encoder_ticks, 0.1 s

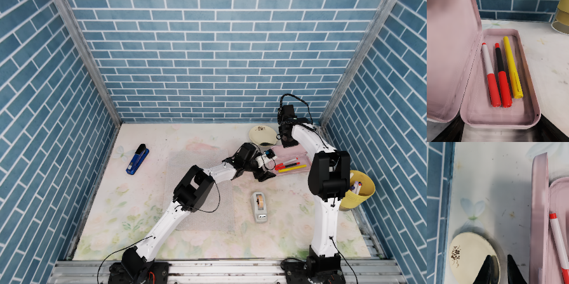R joints 6 128 110 -46 21 85, 539 -312 99, 44 -32 -84, -90 -16 -41, 17. L joints -43 157 121 6 33 17, 434 -227 12, 16 -89 -43, -98 -18 1, 81. Camera -131 50 887, 64 0 -77, 0 -100 0
2111,3502,3304,1526,2291,3017,17,1560,3838,3424,2119,2419,2243,81

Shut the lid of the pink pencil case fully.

2055,3391,3155,1555,2135,2963,17,1562,3832,3419,2114,2400,2236,77
